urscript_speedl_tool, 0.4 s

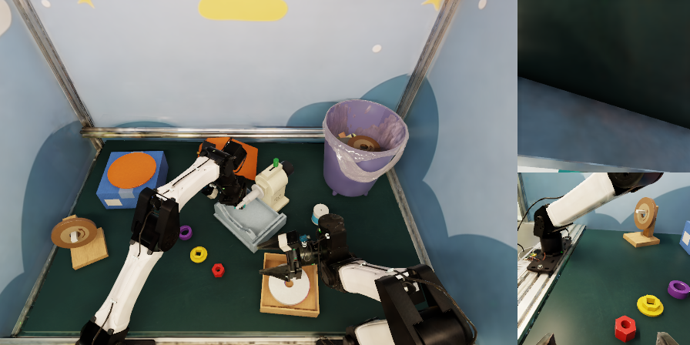R 25 724 323, -99 8 -9, -9 -5 99, 60. L -46 857 585, 31 95 2, 24 -10 97, 29. Camera 882, 1 76 64, 100 -2 0

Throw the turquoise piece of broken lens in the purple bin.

speedl(in_tool([0.001, 0.000, 0.040, 0.01, 0.01, 0.00]), a=5) # right
rq_move(90) # right
speedl(in_tool([0.000, 0.000, 0.000, 0.00, 0.00, 0.00]), a=5) # left
rq_move(255) # left
